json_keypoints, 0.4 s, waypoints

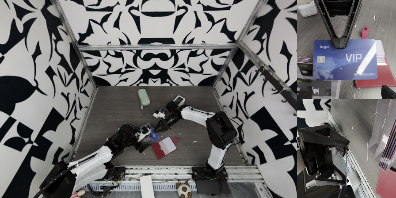R 223 14 133, -40 80 -44, 19 -39 -90, 0. L 184 74 110, 36 -76 -54, -90 -44 1, 90. Camera -122 64 896, 62 0 -78, 0 -100 0
{"right": {"points": [271.5, -82.1, 185.4, 221.0, 18.1, 141.9, 224.8, 10.2, 123.8]}, "left": {"points": [140.2, 164.8, 174.6, 134.2, 49.6, 110.3, 233.4, 97.9, 109.2]}}

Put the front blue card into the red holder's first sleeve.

{"right": {"points": [271.6, -82.1, 184.9, 221.0, 18.2, 141.5, 224.9, 10.1, 123.1]}, "left": {"points": [148.6, 148.8, 182.2, 143.5, 33.0, 118.4, 243.1, 82.6, 117.5]}}
